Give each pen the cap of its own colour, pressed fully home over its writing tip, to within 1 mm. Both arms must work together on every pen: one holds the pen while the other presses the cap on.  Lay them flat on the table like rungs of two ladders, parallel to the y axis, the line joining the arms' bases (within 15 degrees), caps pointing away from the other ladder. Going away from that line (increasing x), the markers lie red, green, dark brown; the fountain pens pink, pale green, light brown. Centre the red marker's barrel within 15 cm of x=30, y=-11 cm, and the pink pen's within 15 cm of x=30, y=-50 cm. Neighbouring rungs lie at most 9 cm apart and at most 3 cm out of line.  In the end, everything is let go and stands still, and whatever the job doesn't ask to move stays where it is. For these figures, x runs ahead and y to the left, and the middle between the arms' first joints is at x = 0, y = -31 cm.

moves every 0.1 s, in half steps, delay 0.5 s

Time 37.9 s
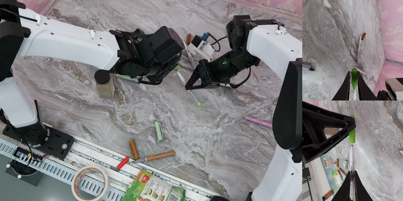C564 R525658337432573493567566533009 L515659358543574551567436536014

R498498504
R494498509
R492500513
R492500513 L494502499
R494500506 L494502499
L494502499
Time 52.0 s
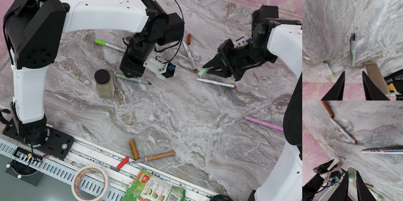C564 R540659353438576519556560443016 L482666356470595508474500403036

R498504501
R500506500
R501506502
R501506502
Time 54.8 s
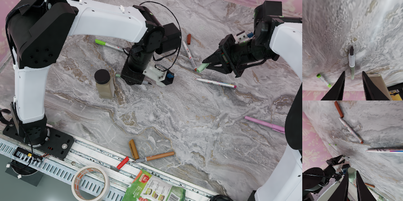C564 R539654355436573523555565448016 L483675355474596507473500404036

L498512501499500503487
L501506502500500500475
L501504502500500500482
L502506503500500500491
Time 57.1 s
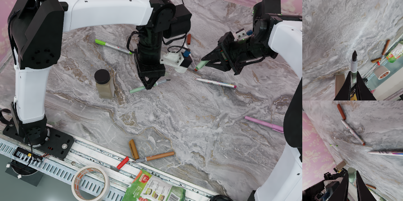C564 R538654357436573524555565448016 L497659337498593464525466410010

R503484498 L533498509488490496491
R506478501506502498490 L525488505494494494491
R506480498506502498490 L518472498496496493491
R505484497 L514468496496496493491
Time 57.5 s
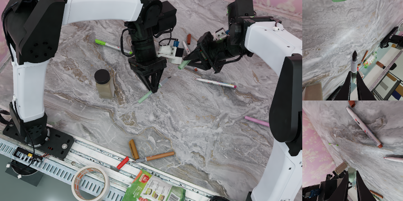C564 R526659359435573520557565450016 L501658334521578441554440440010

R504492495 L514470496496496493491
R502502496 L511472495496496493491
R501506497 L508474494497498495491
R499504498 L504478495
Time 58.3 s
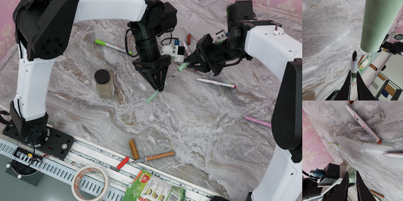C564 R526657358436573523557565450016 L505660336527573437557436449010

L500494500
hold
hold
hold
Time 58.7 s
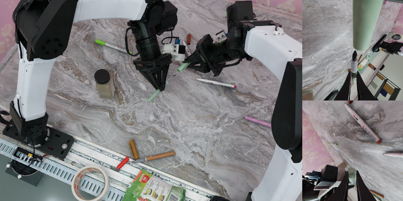C564 R526658357436574523557565450016 L506659335528572437557435450010

L503502505
L507502510
L508504512
L509508511
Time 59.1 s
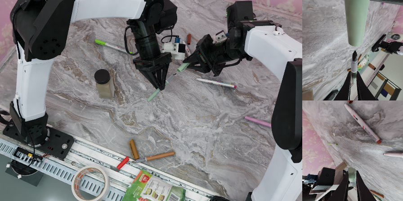C564 R526658357436574523557565450016 L506657335528572437556434450010

L511516512
L511520512
L508526512
L502530506496500505491
L498528504496500505491
L498528504496500505491
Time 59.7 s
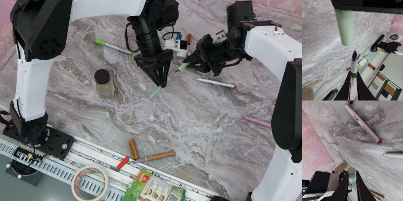C564 R526658358436574523557565450016 L507655336529573438556434449010

L498528504496500505491
L498528504
R499496506 L497522502
R497490509505498504490 L499516498
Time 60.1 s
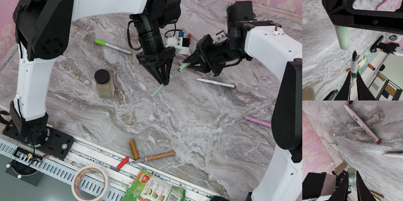C564 R526658358436574523557565450016 L508654337530573438555434449010

R495488511506498506490 L499512498
R492486510506498506490 L498508497
R492486510506498506490 L498508497
R492486510506498506490 L498506497
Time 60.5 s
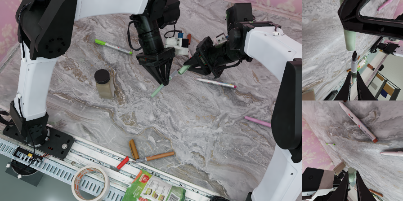C564 R526659356437575521558563448016 L508656338530572437556433451010

R494486509505498504490 L497506495
R494486509505498504490 L492506491
R494484509505498504490 L488506486
R494484509505498504490 L483506482
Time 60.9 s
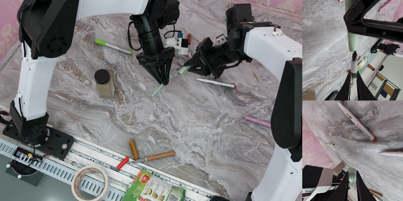C564 R527660356438575520558562448016 L508657339530572437556433451010

R495482511505500504490 L482502481
R495478511506500506490 L486498483
R495480511508500504490 L491492482
R503508491498502494490 L498478489504500492491
R503510486496502493490 L497476488503500493491
R503510486497500495490 L497474488
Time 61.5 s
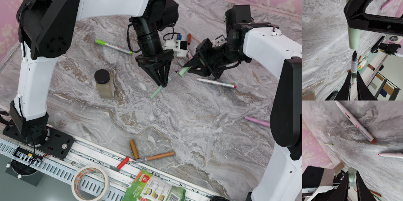C564 R527661356438576519559562448016 L507658338529572437557434451010

R505508489497500495490 L498472489
R504508492 L499472491
R506506494 L500470493
R506508494 L501472494
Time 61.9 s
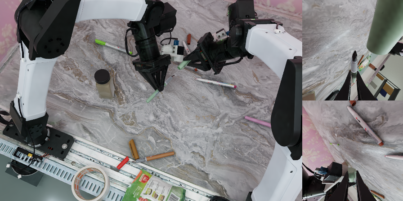C564 R526657359434572523556567450016 L505661336527573437558435450010

R506512494497502495490 L502478496
R506516494497502495490 L500486500
R507518493494502494490 L499492503
R508516494494502494490 L501494504
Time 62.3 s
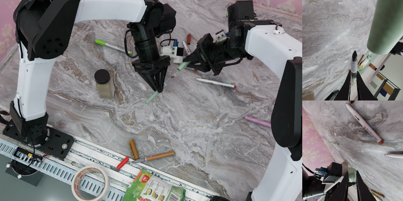C564 R526657358434572522556567450016 L505661335526573437558436450010

R507514496495502496490 L502494503
R507512496495502496490 L502494503
R505510497 L503494501
R504510495 L503496501
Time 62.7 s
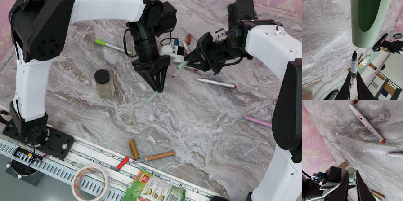C564 R525656358434571523556567452016 L505659334527573437557435449010

R502508496
R502506499
R500504500
R500504500
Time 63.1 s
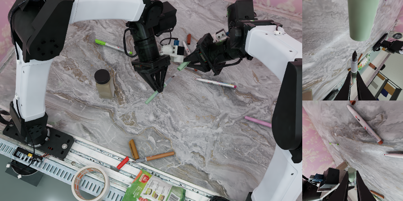C564 R526657358436573523557566451016 L505658334527573437557435449010

R500504500
R500504500
R498504501 L503500505
R497504502 L507500510
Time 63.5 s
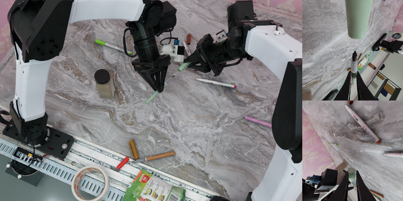C564 R526657358436574523557565450016 L505658334527572437556435450010

R498502504 L509500513
R498502504 L513500515
R498502504 L509506511
R498502504 L503512505
R498502504 L501516502
R498502504 L501516502
L501518502
R498498504 L501516502
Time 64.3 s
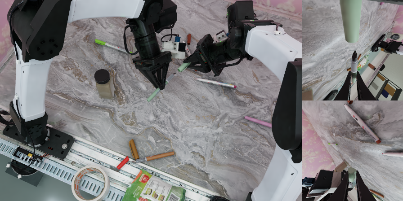C564 R526657357436574523557565450016 L506656335529573438556434449010

R498496504 L501510502
R498496501 L501504502
hold
hold
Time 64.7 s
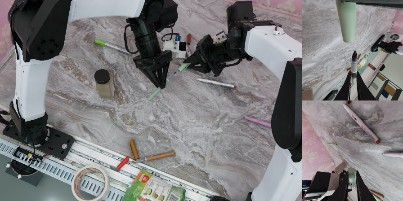C564 R526658357436574522557565449016 L506656335529573438556434449010

hold
L503500505
L508500509
L511500512
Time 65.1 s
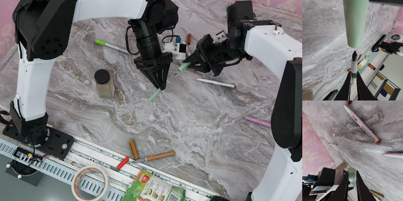C564 R526658358436574522557565449016 L506658336528572437557435450010

L511502512
L508502509
L503500505
hold
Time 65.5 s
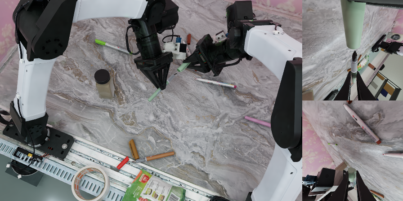C564 R526658358436574522557565449016 L507658336528572437556434450010

hold
hold
hold
R498498497 L505500504
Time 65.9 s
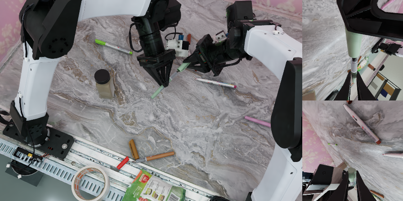C564 R526658358436574522557565449016 L509658338528572437556434450010

R498498497 L505500504
R498498497 L504502502
R498498497
R498498497
hold
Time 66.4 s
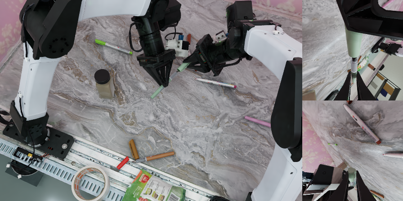C564 R526658358436574522557565449016 L508658338528572437557434450010

hold
hold
hold
R503496505 L497498495
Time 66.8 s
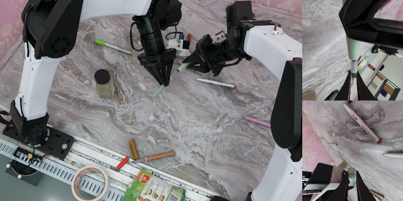C564 R526658358436574522557565449016 L509658339528572437557434450010

R505496504 L495498496
R503496505 L495500496
R503496505 L495500496
R503496505 L495500496
R503496505 L495498496
R503496505 L495498496
R503496505 L496498498
R503496505 L496498498
R501494504
R499496503
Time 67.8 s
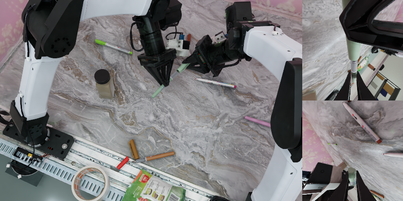C564 R525658357436574522557564449016 L509658339528572437556434450010

hold
hold
hold
R497500502511500509490 L498500501491500494491
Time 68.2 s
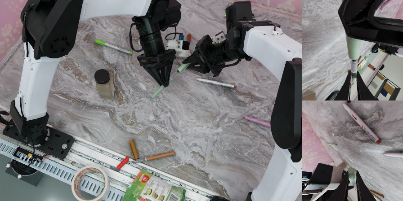C564 R526658357437574522557564449016 L509658338528572437556434450010

R497500502518500519490 L498500501483500485491
R497498502525500527490 L502500499476500478491
R502496503529500529490 L505496497470500470491
R505496504526502524490 L508498497470500470491
R505498504521502520490 L507500496474502472491
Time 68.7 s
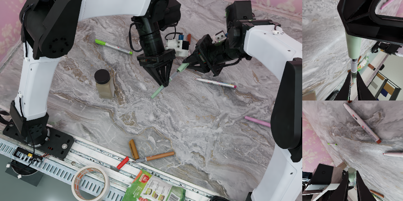C564 R526658357436574522558564449016 L508658338528572437556434450010

R504498502513502513490 L508500497479502480491
R506498501509502506490 L507498496486500486491
R504498499505502504490 L508498494489500491491
R502498496 L508498494490500492491
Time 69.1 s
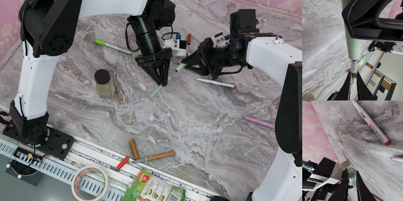C564 R524658358427562529549576458016 L508658338534565432551426455010

R502500496 L508500494490500492491
R502500496 L508500494491500494491
R502500496 L507500496492500496491
R502496499 L503498498
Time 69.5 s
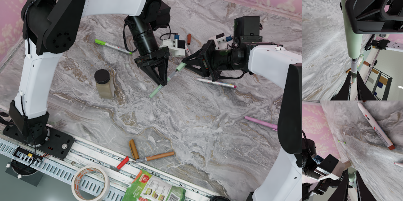C564 R525658359424556532544582463016 L508658338538558428545420460010

R501494502 L503496501
R499494503 L501496502
hold
hold
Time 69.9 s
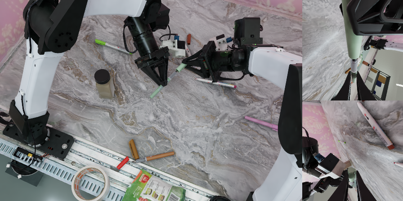C564 R525658358423555533543582463016 L508658338539555426543418462010

hold
hold
hold
hold
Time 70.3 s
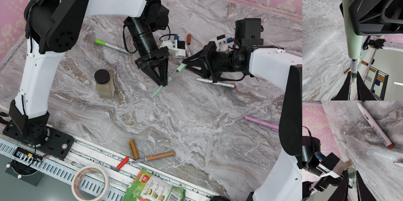C564 R525658358423555533543583463016 L508658338540553425542417464010

hold
R498502497 L502502503
R496502493 L506502506
R486502483497498499490 L512502514503500501491
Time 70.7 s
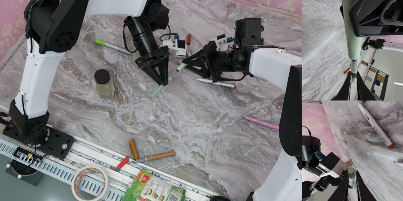C564 R525658358423555534543583463016 L508657338541553425542417464010

R479504476494498502490 L515502519503498498491
R471506464491494504490 L520500525504498495491
R462508454487492506490 L523500530507498493491
R459508450484490508490 L527500533509498489491
R457508447482490509490 L528498534512498485491
R453508440479486512490 L532498541514496481491
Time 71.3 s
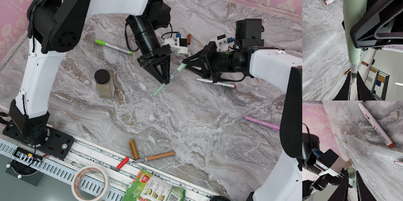C564 R525657357423554534542583464016 L510657340541553426541417463010

R445508433477482513490 L536496546516496477491
R440508425474478515490 L540494553518494473491
R433508415471474517490 L546494558523492470491
R431508416471474517490 L546494558523490470491
